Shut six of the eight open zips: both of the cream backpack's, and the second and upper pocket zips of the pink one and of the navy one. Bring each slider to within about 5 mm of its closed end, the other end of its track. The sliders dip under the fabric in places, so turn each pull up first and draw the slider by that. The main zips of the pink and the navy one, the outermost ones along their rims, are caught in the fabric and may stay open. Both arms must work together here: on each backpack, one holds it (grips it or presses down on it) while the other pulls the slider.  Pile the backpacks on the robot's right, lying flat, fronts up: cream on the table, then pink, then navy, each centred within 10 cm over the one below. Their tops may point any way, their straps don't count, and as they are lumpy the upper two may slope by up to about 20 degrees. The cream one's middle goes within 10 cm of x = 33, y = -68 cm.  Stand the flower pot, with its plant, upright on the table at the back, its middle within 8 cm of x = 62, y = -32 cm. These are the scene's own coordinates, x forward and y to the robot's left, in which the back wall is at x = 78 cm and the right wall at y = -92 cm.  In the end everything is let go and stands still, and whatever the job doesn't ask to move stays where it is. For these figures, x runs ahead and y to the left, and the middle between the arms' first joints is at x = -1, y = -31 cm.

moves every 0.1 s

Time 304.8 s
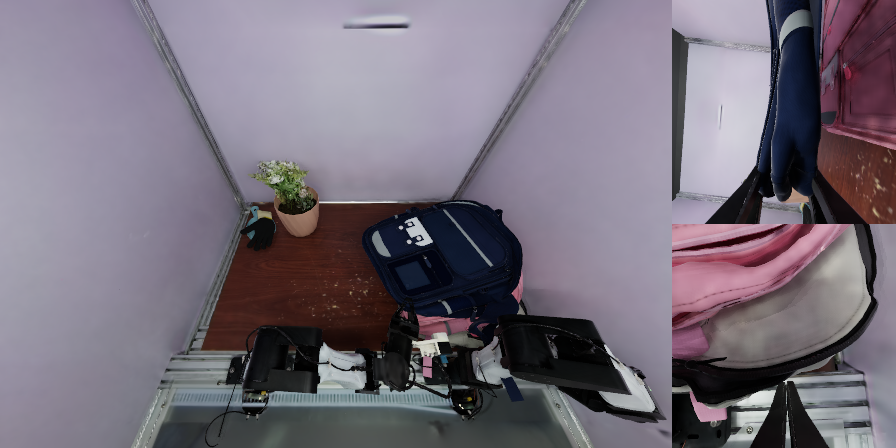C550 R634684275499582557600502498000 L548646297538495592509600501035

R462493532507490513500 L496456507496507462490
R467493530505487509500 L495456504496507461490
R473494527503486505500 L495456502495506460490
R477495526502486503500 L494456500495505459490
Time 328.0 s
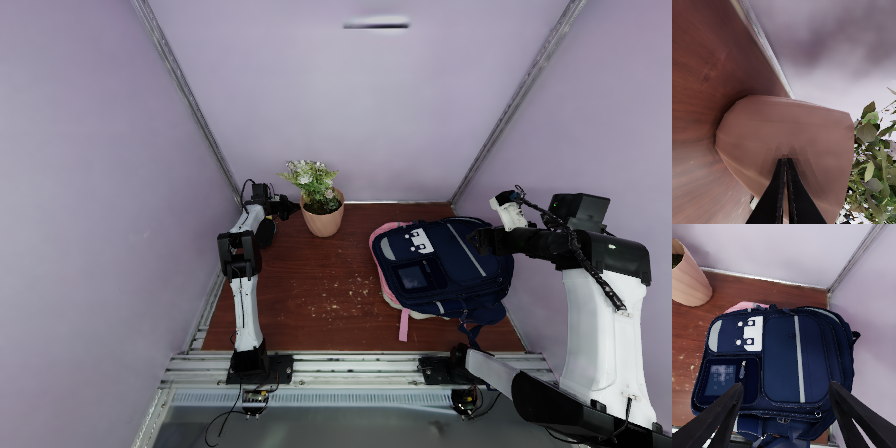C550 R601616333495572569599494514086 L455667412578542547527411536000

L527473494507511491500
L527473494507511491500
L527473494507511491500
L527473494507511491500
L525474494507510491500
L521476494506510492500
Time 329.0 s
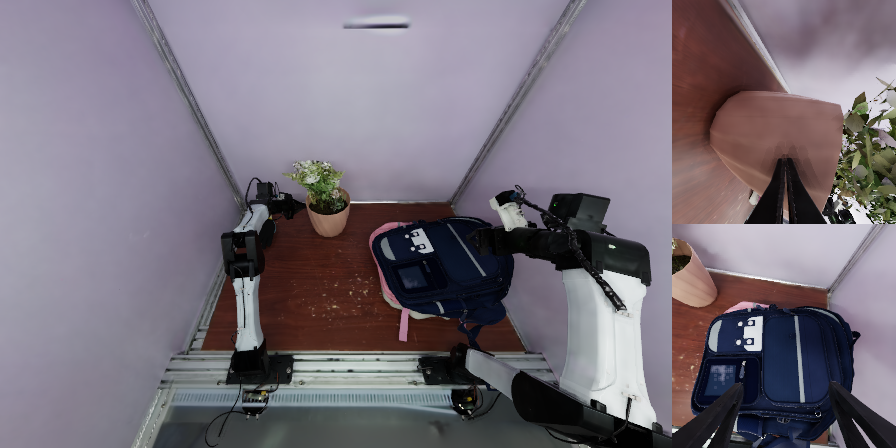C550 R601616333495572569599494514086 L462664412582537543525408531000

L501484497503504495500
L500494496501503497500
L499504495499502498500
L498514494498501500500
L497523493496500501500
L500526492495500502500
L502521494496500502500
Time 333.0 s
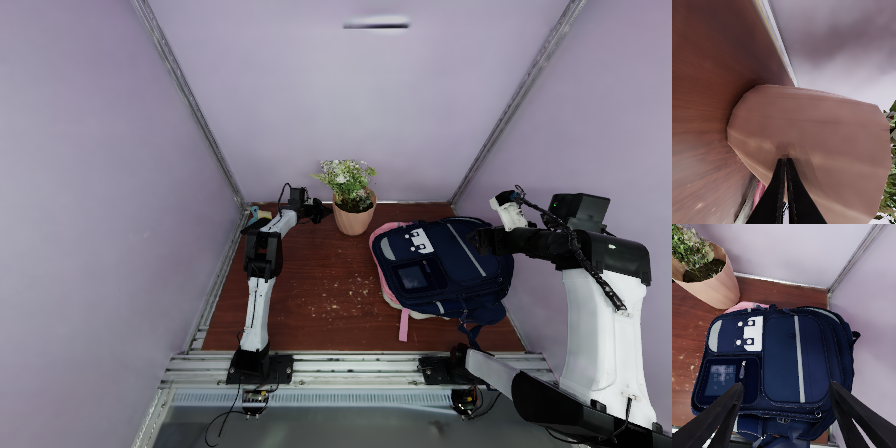C550 R601616333495572569599494514086 L492672410582541540528411536000

L498497502
L487496500
L476494499
L465493497
L456491494
L452490488500499500514
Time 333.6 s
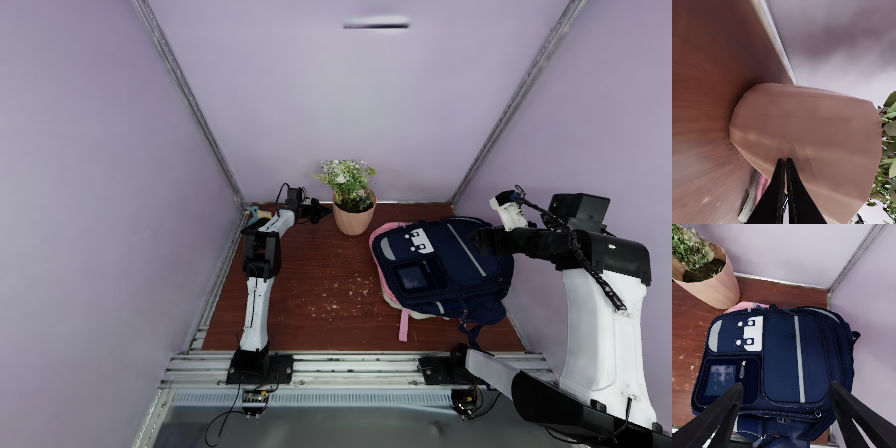C550 R601616333495572569599494514086 L488672410584539538527410534001

L450486481500498501510
L458477471501499501526
L465469464502499501518
L469467459503500501529
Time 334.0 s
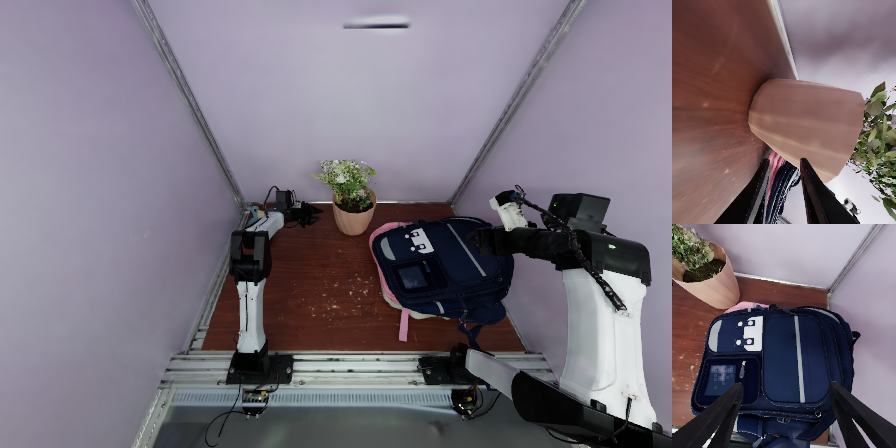C550 R601616333495572569599494514086 L479669402584540538527411536032

L469469458502499501520
L473479472502499501511
L473484474501498501520
L474488474500498501519
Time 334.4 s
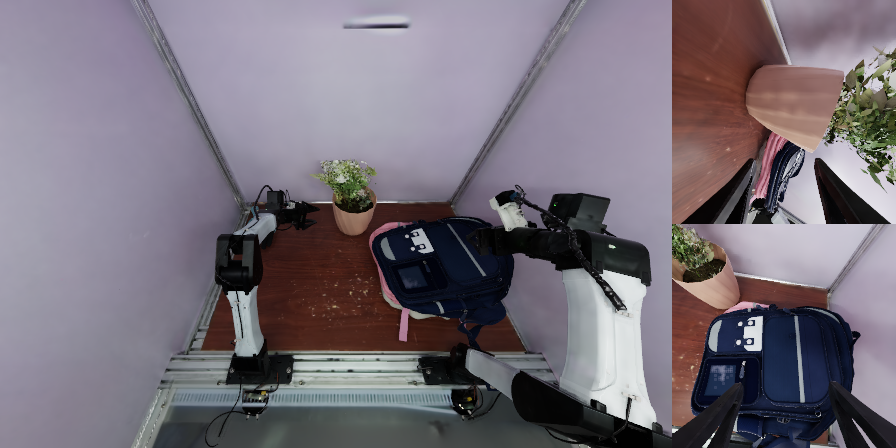C550 R601616333495572569599494514086 L476662393584539538527410534061

L474490470499498501510
L477488478
L478487481501498501520
L480490481500498501520
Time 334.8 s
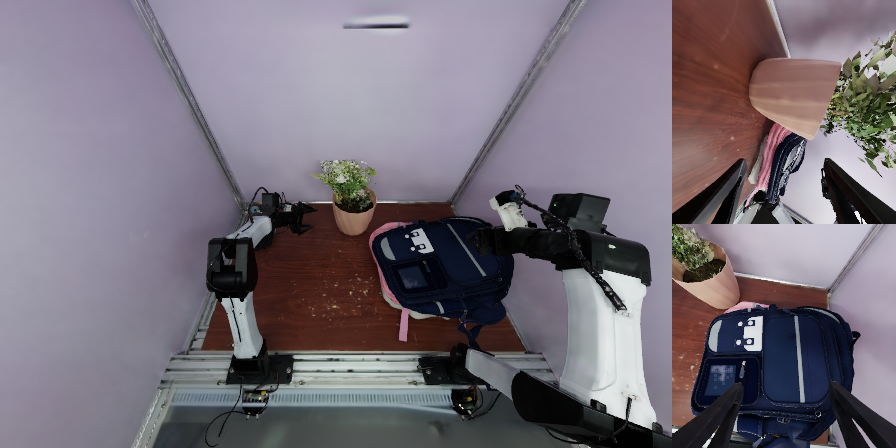C550 R601616333495572569599494514086 L473660388584539538527409533080

L480493480499498501511
L479493482
L480492483
L481493483
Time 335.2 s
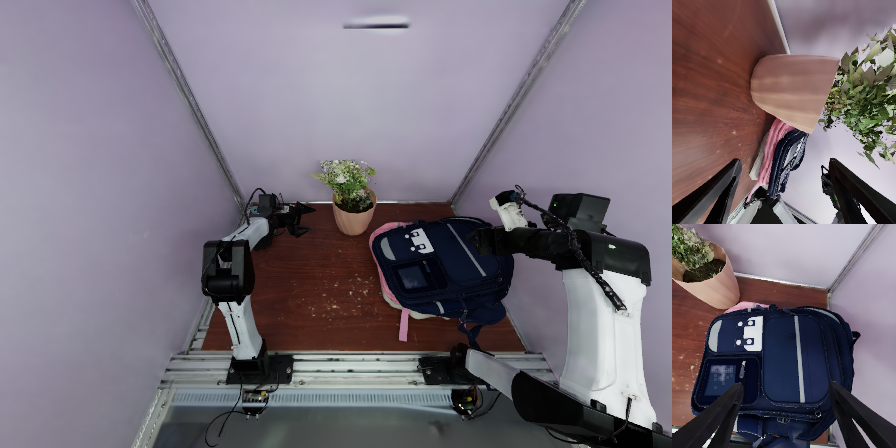C550 R601616333495572569599494514086 L471658385584539538527409532085

L482494483
L482494483
L482495485
L483496488
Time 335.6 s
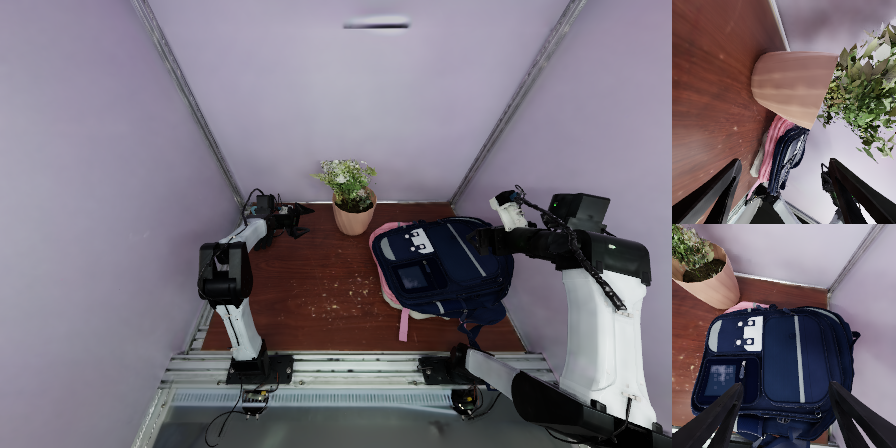C550 R601616333495572569599494514086 L471657383584539538527409532085

L484497490
L485498490498498501500
L485497490498498501500
L485497491
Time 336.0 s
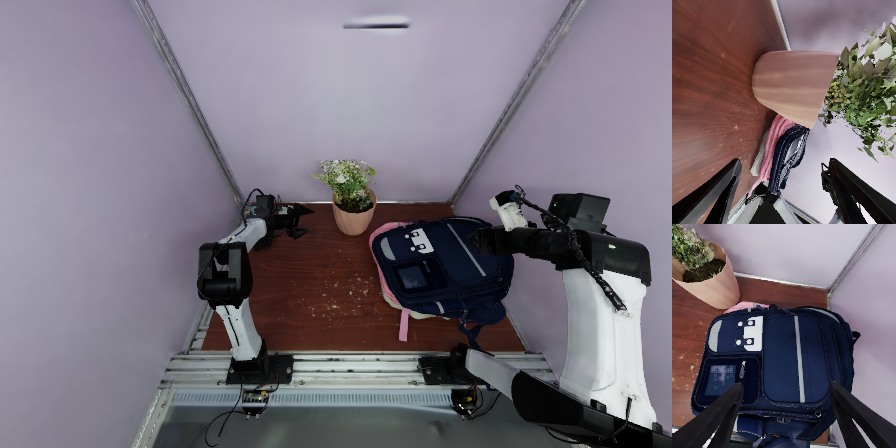C550 R601616333495572569599494514086 L470658382584539538527410533085

L485496492
L485496492
L485496493
L485495493
L485496493
L485495493
L485495493
L485495493
L485495493
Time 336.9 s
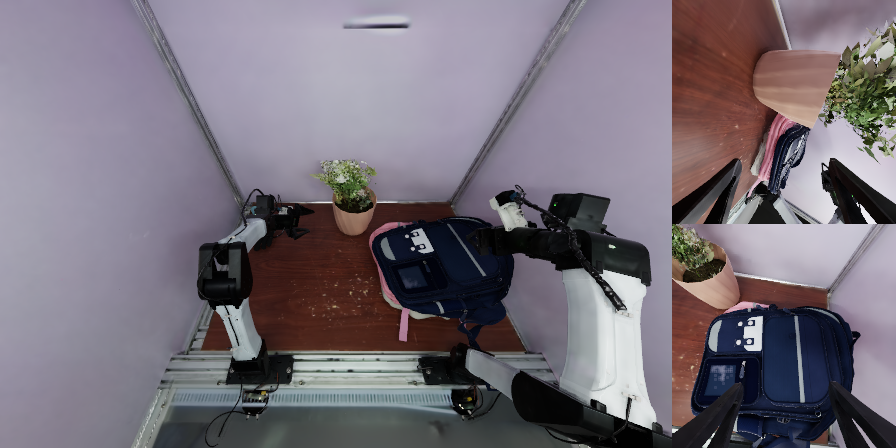C550 R601616333495572569599494514086 L470658382584539537528410533085

L485495493
L487496493
L493498494
L499502496
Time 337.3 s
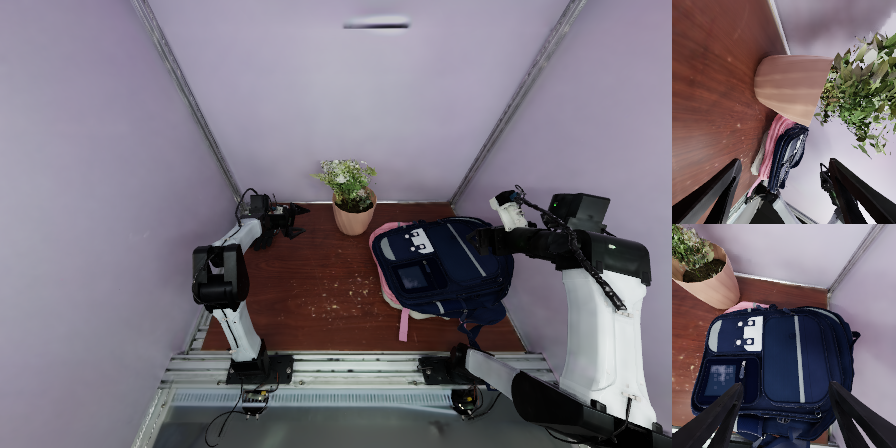C550 R601616333495572569599494514086 L466655381583540540527410533085

L501505497
L501505497
L501505497
L501504497
L500504498
L501503498
L512508490501501499482
L524512482503502498482
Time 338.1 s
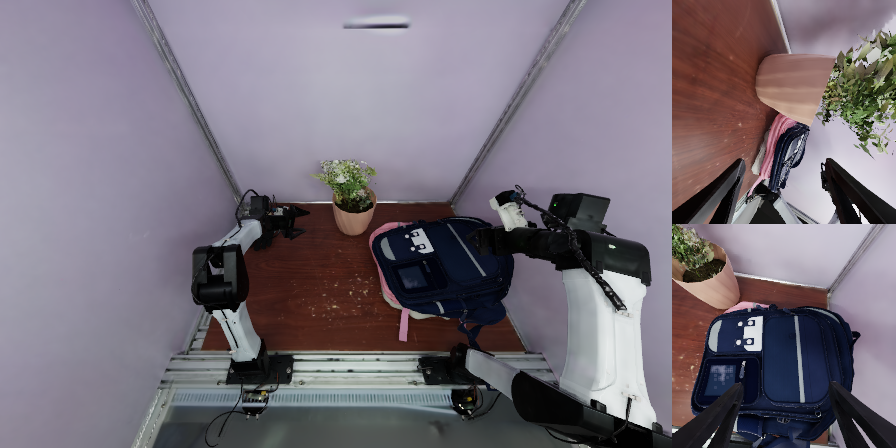C550 R601616333495572569599494514086 L467657379583540539527410534073

L530513479504502498489
L536507481507503498480
L536504485510502498480
L531503488510500498489
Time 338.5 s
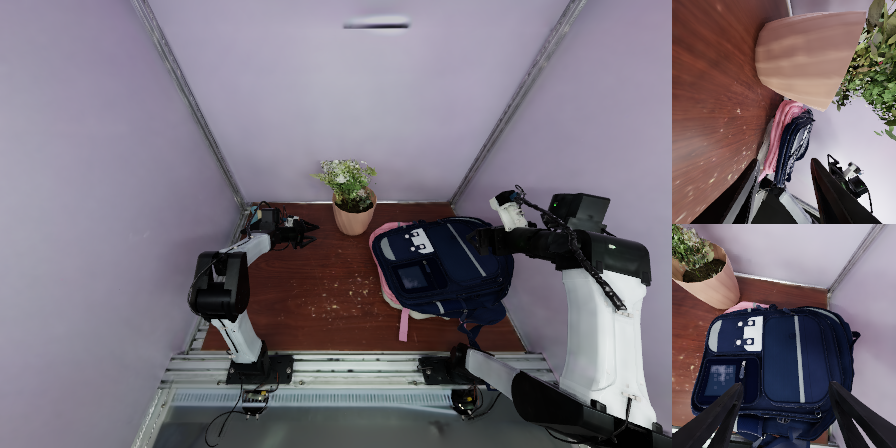C550 R601616333495572569599494514086 L478662369586536535527408529048

L531505488510499499480
L532506489510499499480
L530505489510498499490
L531505489510499498480
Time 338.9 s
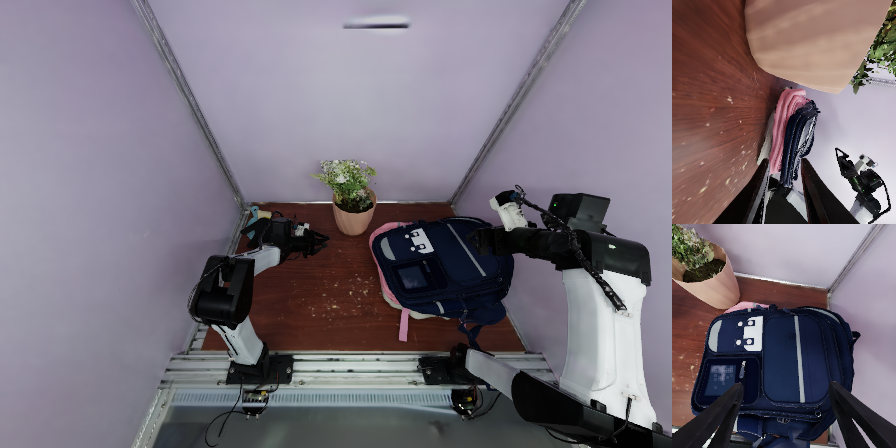C550 R601616333495572569599494514086 L489667362588533534527406523024

L532504489511499497481
L525501494510498497490
L527502494510498497490
L529504494509498497490
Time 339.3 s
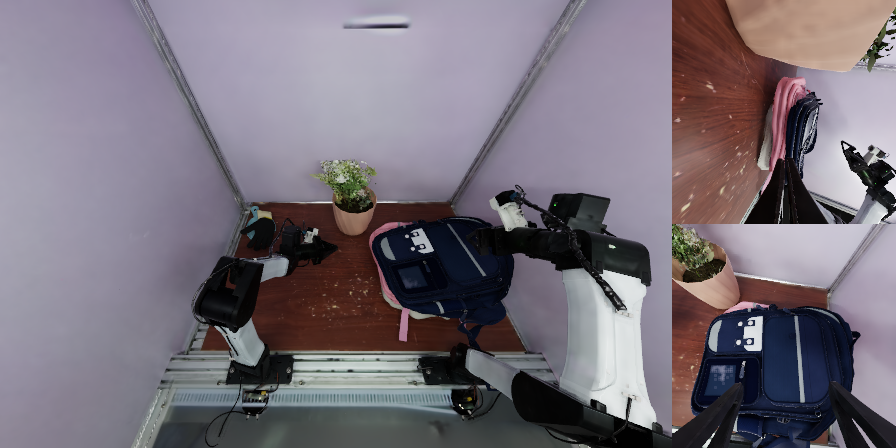C550 R601616333495572569599494514086 L498668356590529533525404515001

L523505497507497498500
L527511496504498498500
L529517497502498497500
L523519498500497498500
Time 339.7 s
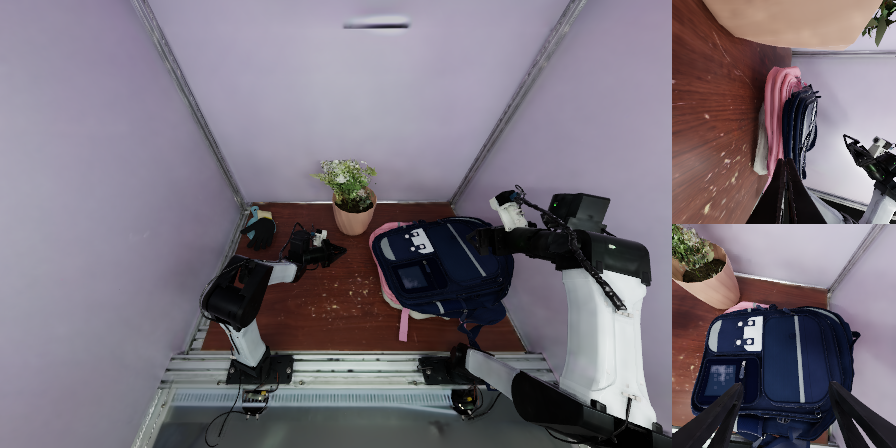C550 R601616333495572569599494514086 L507669353591525532523403508000

L527521495499498498500
L528518497500498498500
L522515501501497498500
L523516499500498498500
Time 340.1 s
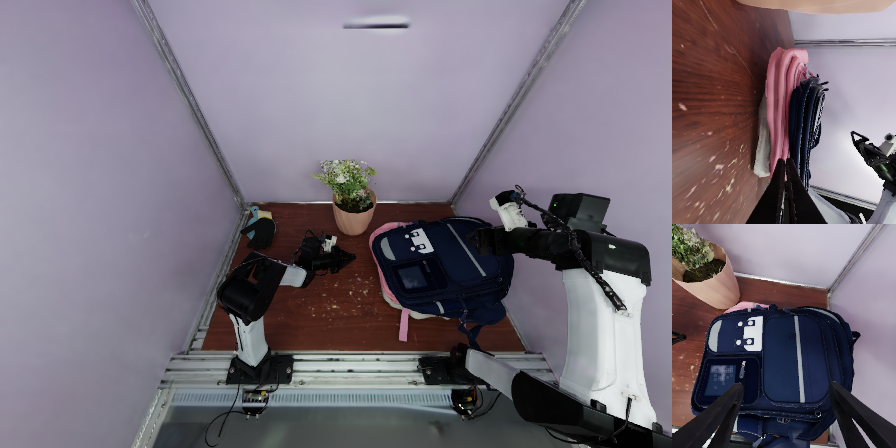C550 R601616333495572569599494514086 L516674349593524529523403508000

L520512502501498497500
L521512502501498497500
L516510503501498498500
L515506505501497498500
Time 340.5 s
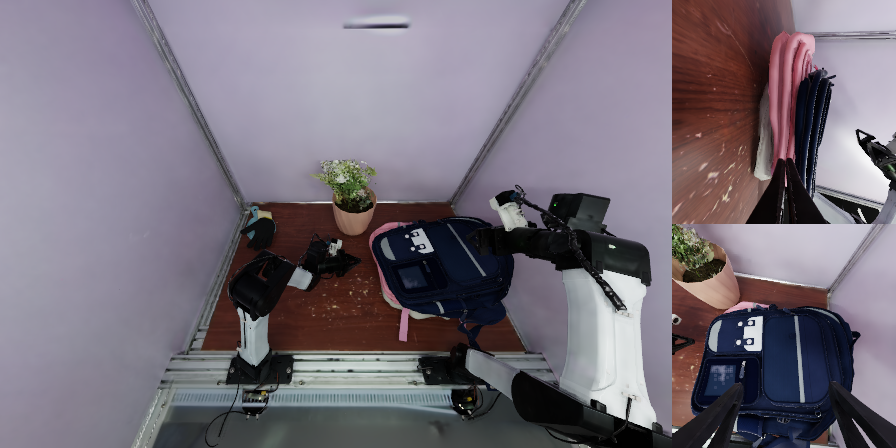C550 R601616333495572570599494514086 L520677347593523527522403508000

L513504507501497498500
L514506506501497498500
L513509504500498498500
L512510504500497498500
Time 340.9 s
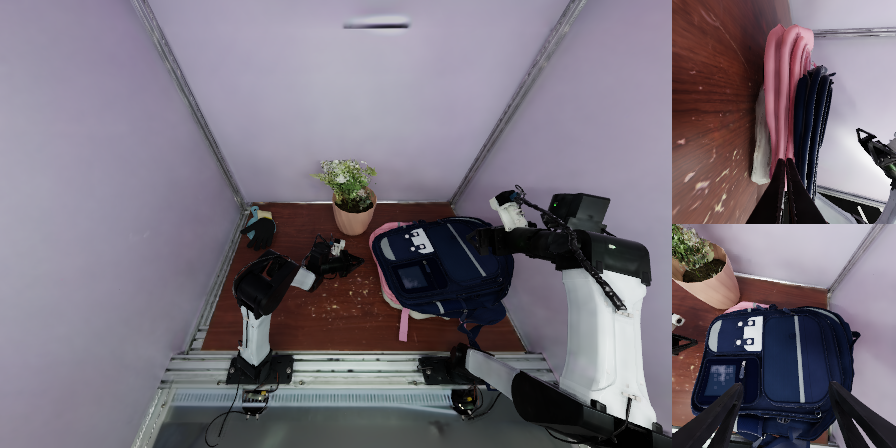C550 R601616333495572570599494514086 L524677347594522526521402507000

L511508504500497498500
L512507505501497498500
L510506505501497499500
L508505506500497499500
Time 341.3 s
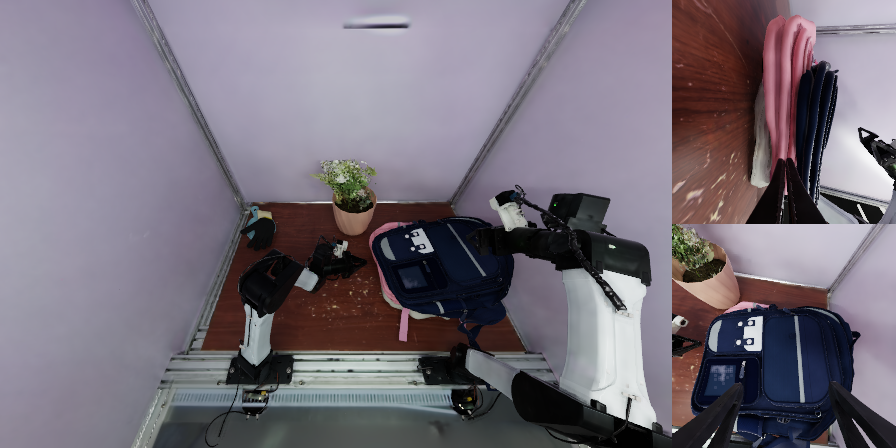C550 R601616333495572570599494514086 L526678346594521526520402506000

L505505506500497499500
L504506506500497499500
L503506506500497499500
L503506506500497499500
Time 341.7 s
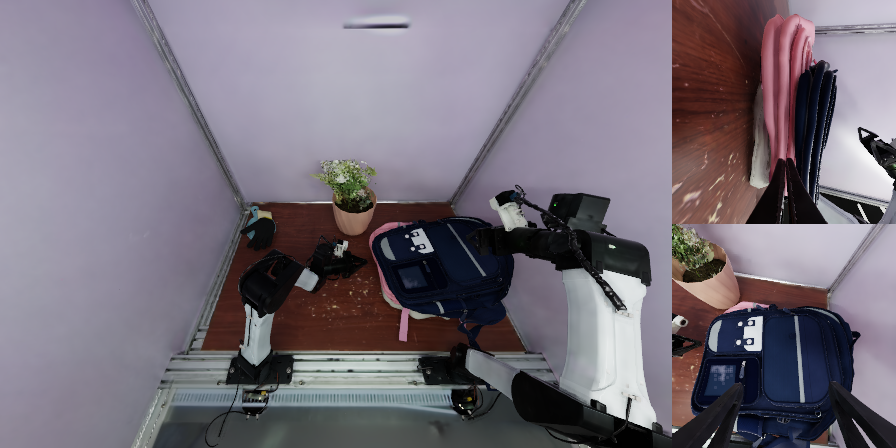C550 R601616333495572570599494514086 L526678346594521526520402506000

L503507506499497499500
L503507506499497499500
L503507506499497500500
L503507506499497500500
L503506506499497500500
L503507506499497500500
L503507506499497500500
L503507505499497500500
L503507505499497500500
L503507505499497500500
L503507505499497500500
L503507505499497500500
L503506505
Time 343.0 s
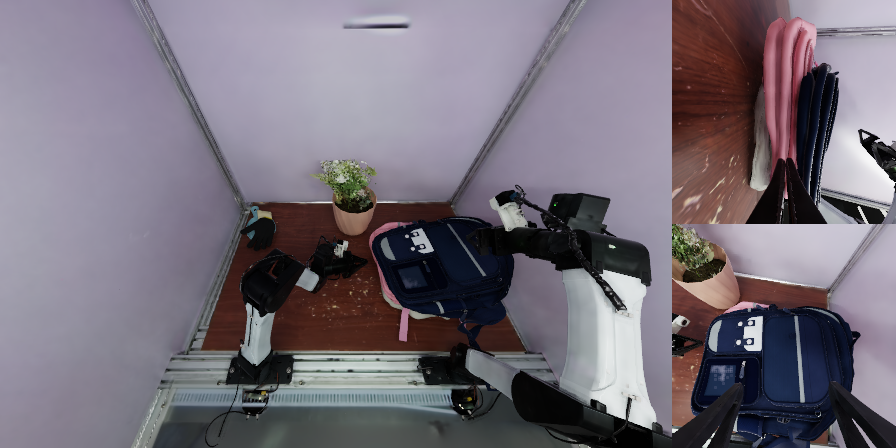C550 R601616333495572570599494514086 L527679347594521527520402507000

L502504503
L501501502
L501498502
hold
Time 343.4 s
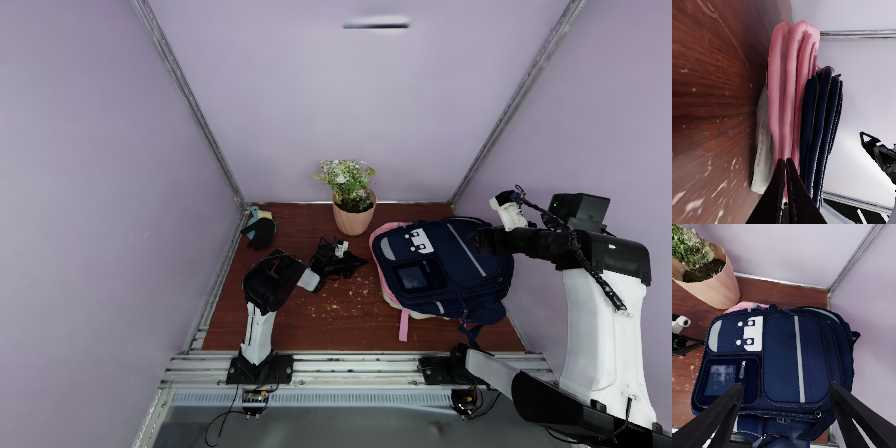C550 R601616333495572570599494514086 L527680347594521528520402507000

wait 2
L487490498500496501517
L473481495499493503517
L460473491498490505530
L454464491498488506518
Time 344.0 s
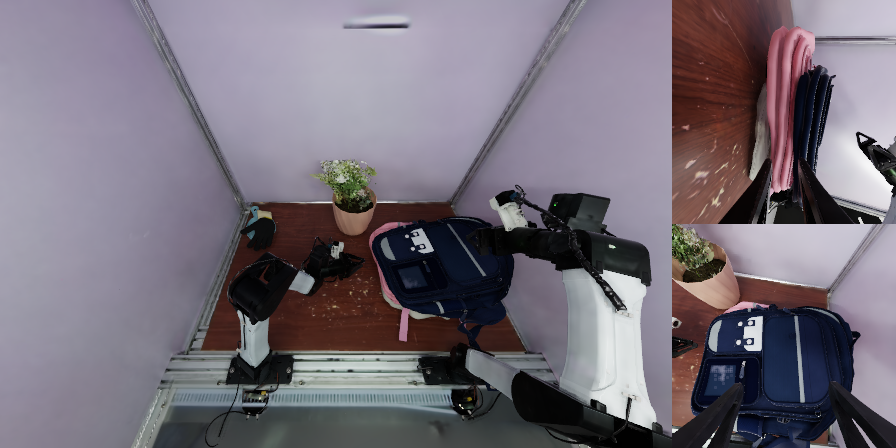C550 R601616333495572570599494514086 L521674345592523532521403510028

L451466494498487507527
L451476492496487509518
L450485489493487510527
L450489487492488511518
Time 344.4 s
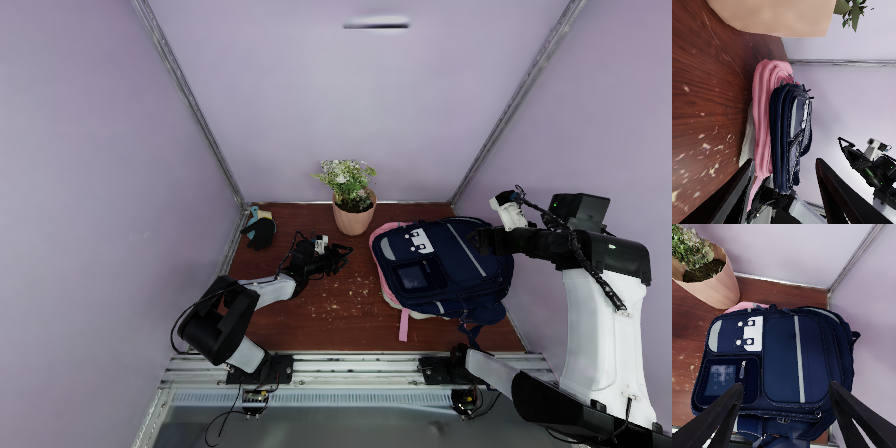C550 R601616333495572570599494514086 L507660344586526545523403512063

L450490486491488511527
L450490486491488512518
L464502487492492510510
L478511490493496508500
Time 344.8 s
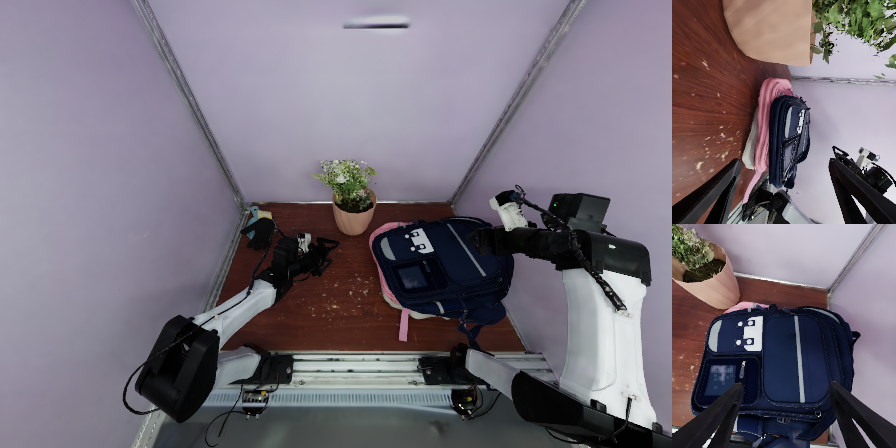C550 R601616333495572570599494514086 L495652341578532553527405518085

L490515493494499506500
L493513495495499504500
L494508497498499503500
L494505498
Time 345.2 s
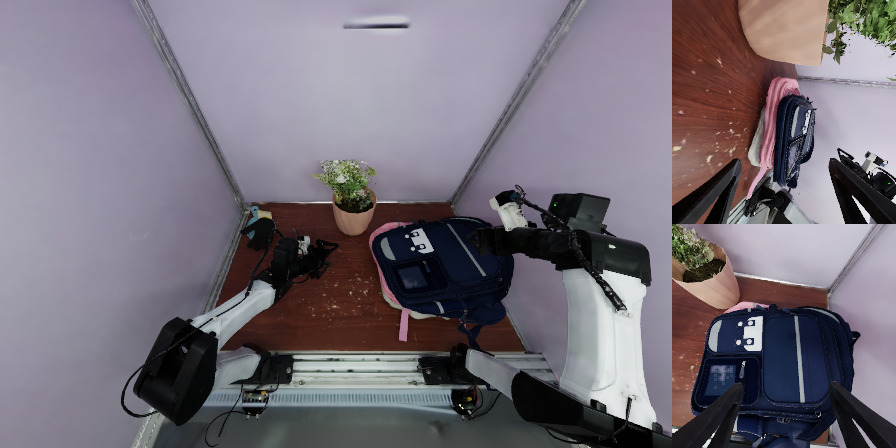C550 R601616333495572570599494514086 L494655341577536552529407522085

L495504498
L495504497
L495504497
L495504497
L495504497
L495504497
L495503498
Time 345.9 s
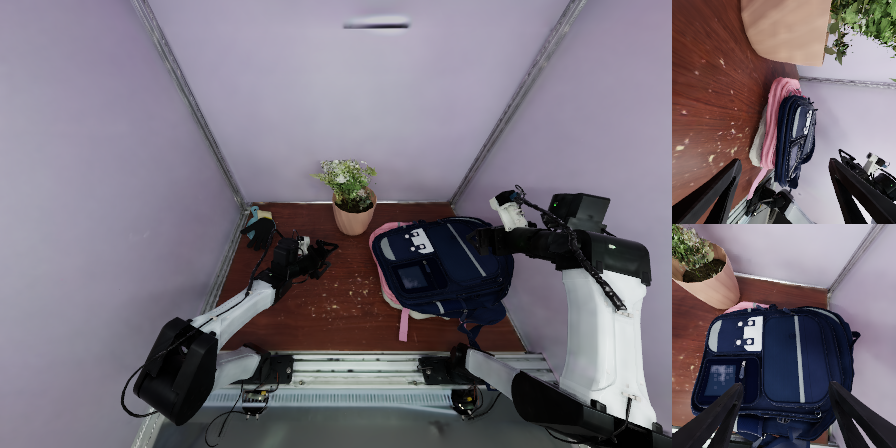C550 R601616333495572570599494514086 L494655340577537552530407522085

L496502498
L498501498
L499501498
L499501498
L499501498
L499501498
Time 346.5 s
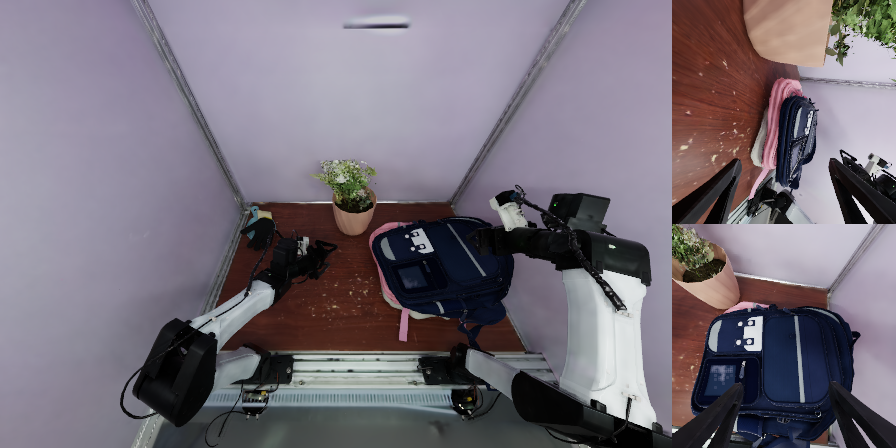C550 R601616333495572570599494514086 L493656340576538553531407522085

L499501498
hold
hold
hold
